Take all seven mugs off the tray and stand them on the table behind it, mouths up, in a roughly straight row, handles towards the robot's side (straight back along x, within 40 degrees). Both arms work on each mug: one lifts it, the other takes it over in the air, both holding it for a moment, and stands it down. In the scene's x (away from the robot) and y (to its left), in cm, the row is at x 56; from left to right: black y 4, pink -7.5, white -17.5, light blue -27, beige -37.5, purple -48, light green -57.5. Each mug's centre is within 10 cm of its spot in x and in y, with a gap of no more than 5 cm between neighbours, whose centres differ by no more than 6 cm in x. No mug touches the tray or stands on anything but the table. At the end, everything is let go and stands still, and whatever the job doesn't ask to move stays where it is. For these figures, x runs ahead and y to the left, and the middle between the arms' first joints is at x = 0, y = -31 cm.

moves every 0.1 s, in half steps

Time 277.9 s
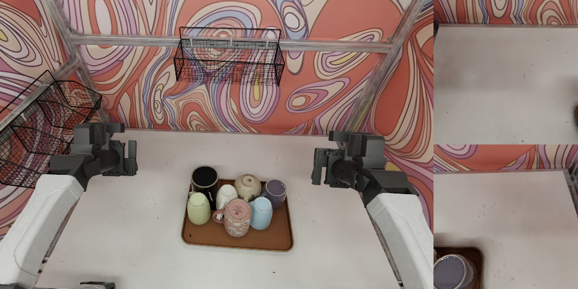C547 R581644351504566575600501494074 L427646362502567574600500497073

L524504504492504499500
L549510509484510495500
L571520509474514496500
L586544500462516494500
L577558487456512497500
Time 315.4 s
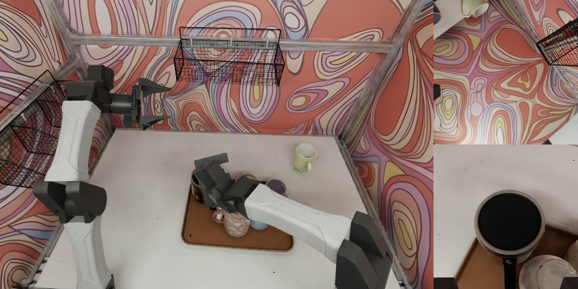C547 R496667348475570566594502534031 L469593377596522517499441581074

R487576541496502494500
R492568539496506494500
R494556534496508496500
R494548532498510496500
R496544532498512498500
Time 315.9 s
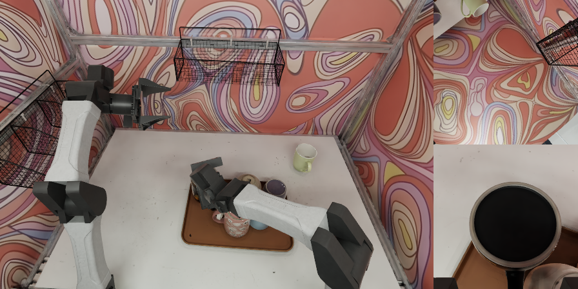C547 R493677352476572565594500534031 L469593377596522517499441581074

R494536532498514500500
R494534532498516500500
R492540535498518500500
R498542532498518498500
R496546534498518498500
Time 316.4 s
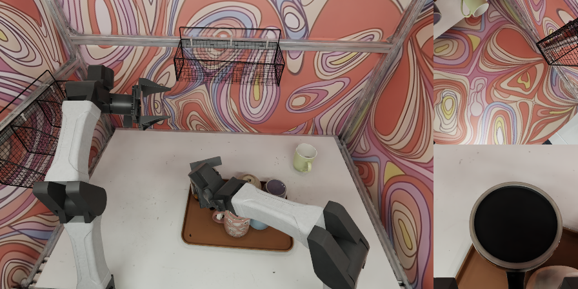C547 R492677353477572565595501532031 L469593377596522517499441581074

R496550536500520498500
R496550536500518498500
R496550536500518498500
R498550534500516498500
R498550532500514498500
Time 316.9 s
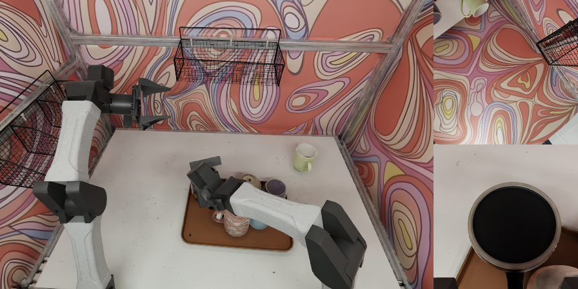C547 R491677353478572566595501530031 L469593377596522517499441581074

R498550532500514498500
R498550532500514498500
R498550532500514498500
R498550532500514498500
R498550532500512496500
R498550532500512496500
R498550532500512496500
R498550532500512498500
R498550532500512498500
R500500500500500500500
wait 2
R502502504
R502502504
R502502504
R502502504
R502502504
R502502504
R503488492
R507474482
R518456469500500500500
R529440456500498498500
R533452454498496496500
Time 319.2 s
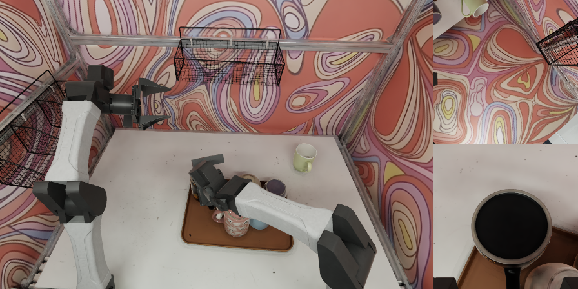C547 R493670351476570567595504530031 L469593377596522517499441581074

R531474460495496492500
R532500468491496489500
R532516470489494487500
R530516472491494487500
R525508476493494488500
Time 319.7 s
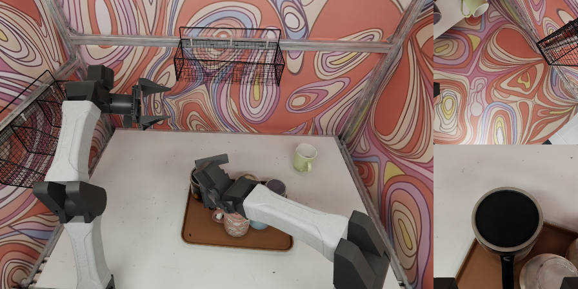C547 R496668348476570567595503531031 L469593377596522517499441581074

R519500483495496492500
R515500485495498492500
R515502485495498492500
R515504485495498492500
R513502487496498494500
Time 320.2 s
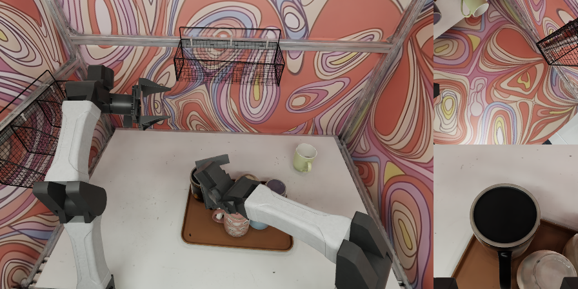C547 R497668347477571566595501532031 L469593377596522517499441581074

R509500489
R506502494
R502504496
R500504498
hold
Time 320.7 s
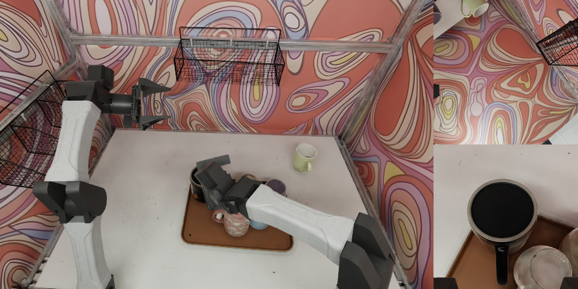C547 R498668346478573565595500532031 L469593377596522517499441581074

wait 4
R487514517500500500510
R478528533500500500510
R473536544500500500505
R467542552
R469530552504502504500
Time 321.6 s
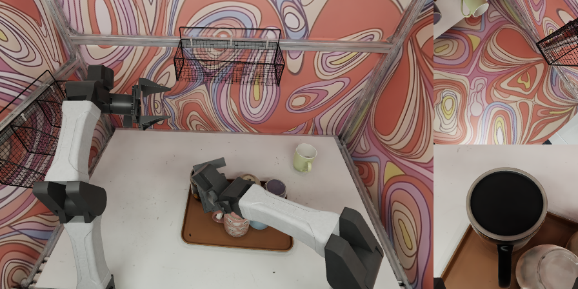C547 R497674347479576562594498534040 L469593377596522517499441581074

R471516552507502508500
R473508552509504509500
R473508552509504509500
R471516552509508509500
R471522552507510508500
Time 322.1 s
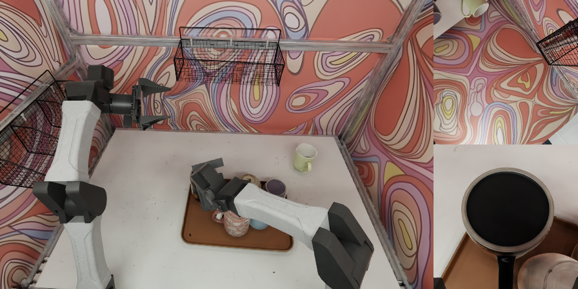C547 R495678350480576562594498534040 L469593377596522517499441581074

R473516548507510508500
R473514546507514510500
R475508546509516509500
R475508548509518509500
R477510548508520507500
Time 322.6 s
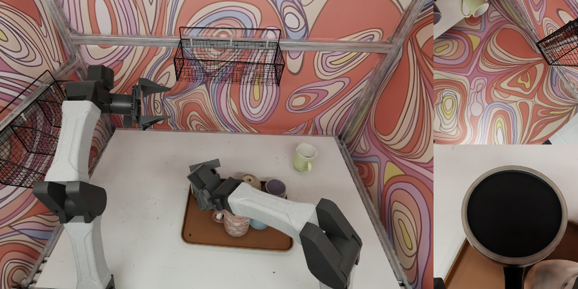C547 R492682352480576562595499532040 L469593377596522517499441581074

R481508545508520507500
R485510543510520505500
R485512541510520505500
R486508539510518505500
R486504539510516505500
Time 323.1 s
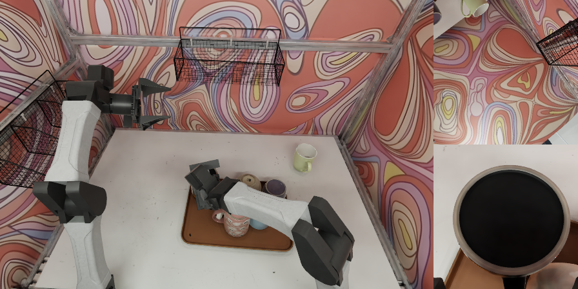C547 R492684354484576563596499527040 L469593377596522517499441581074

R486498537510514505500
R486498537510512505500
R486500535508512505500
R488502533508510505500
R492502529508510505500
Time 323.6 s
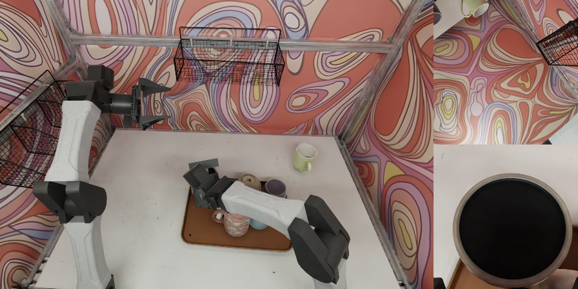C547 R490684356485575565597500524040 L469593377596522517499441581074

R495498518506506504500
R497496512504504502500
R499496508
R500498504
hold
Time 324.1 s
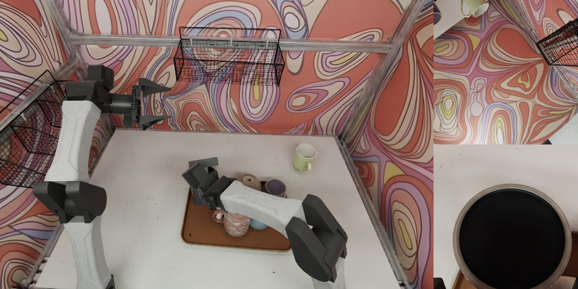C547 R490684358485573567598500521040 L469593377596522517499441581074

hold
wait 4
R502502500498500500460
R502502498498498500460
R500502496498498500474
R500502496500498500484
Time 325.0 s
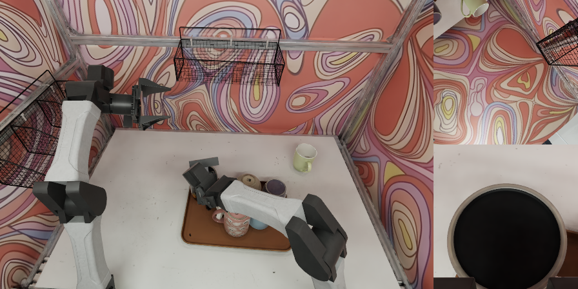C547 R490684359485573567598500521017 L469593377596522517499441581074

R500502496500498500484
R500502496500498500484
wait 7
R502492498504498502490
R506482500510498503490
R508452501512498503490
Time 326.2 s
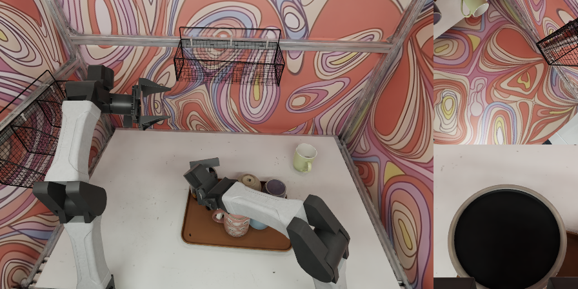C547 R490684359484571569598502522017 L469593377596522517499441581074

R512422503512500501490
R512422503510500499490
R512392505510500501490 L510502497504500504466
R508362507512500503490 L520506495507500508466
R505344512512502505490 L524508494509498509480
